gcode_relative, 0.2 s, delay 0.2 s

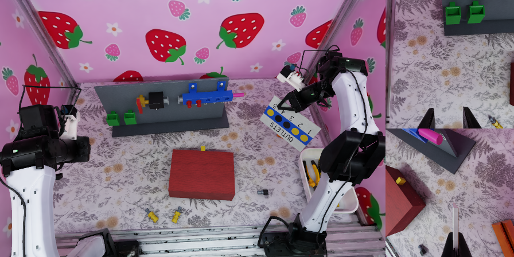R 409 -301 228, 24 54 -81, 60 -74 -31, 4. L 253 341 263, 50 -1 -87, -1 -100 0, 29. Camera -90 42 874, 55 -4 -84, -5 -100 1

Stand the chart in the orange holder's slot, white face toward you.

T1 G91 G1 X5.6 Y-19.8 Z-15.5 A-3.5 B-2.9 C4.6 S0.0
T2 G91 G1 X0.0 Y0.0 Z0.0 A0.0 B0.0 C0.0 S30.5
